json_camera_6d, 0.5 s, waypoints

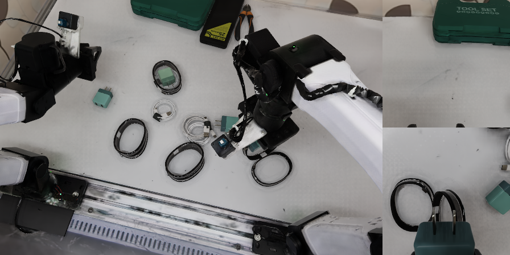R 140 17 604, 1 42 91, -53 -77 36, 37. L -252 -198 733, 28 -60 75, 95 26 -14, 27. Camera 698, 0 -43 -90
{"right": {"position": [0.140, 0.017, 0.604], "rotation": [-0.848, 0.483, -0.218, -0.530, -0.768, 0.359], "gripper": 0.037}, "left": {"position": [-0.252, -0.198, 0.733], "rotation": [0.114, -0.754, -0.647, 0.954, 0.264, -0.139], "gripper": 0.027}}

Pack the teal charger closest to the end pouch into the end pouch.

{"right": {"position": [0.194, 0.041, 0.610], "rotation": [-0.838, 0.498, -0.224, -0.546, -0.752, 0.369], "gripper": 0.027}, "left": {"position": [-0.252, -0.199, 0.733], "rotation": [0.116, -0.755, -0.645, 0.955, 0.263, -0.136], "gripper": 0.028}}
